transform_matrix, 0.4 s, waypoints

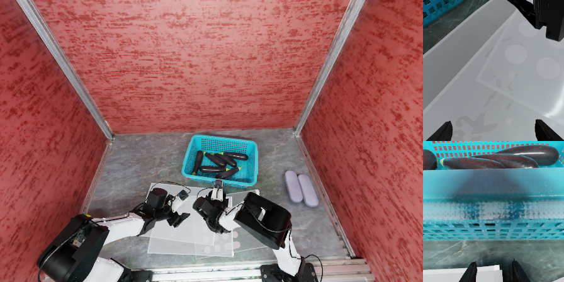R 343 -65 21, 89 -17 -43, -19 -98 1, 30. L 266 103 19, 40 -57 -72, -83 -56 -1, 74. Camera -62 -28 881, 64 -1 -77, -4 -100 -1
right matrix: 0.419 -0.187 0.889 0.343 -0.074 -0.982 -0.172 -0.065 0.905 0.006 -0.425 0.021; gripper: 0.030
left matrix: 0.399 -0.827 0.396 0.266 -0.597 -0.562 -0.573 0.103 0.696 -0.008 -0.718 0.019; gripper: 0.074

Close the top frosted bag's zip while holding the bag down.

right matrix: 0.422 -0.187 0.887 0.337 -0.070 -0.982 -0.174 -0.065 0.904 0.011 -0.428 0.022; gripper: 0.025
left matrix: 0.434 -0.822 0.369 0.259 -0.616 -0.569 -0.545 0.108 0.658 0.009 -0.753 0.008; gripper: 0.073
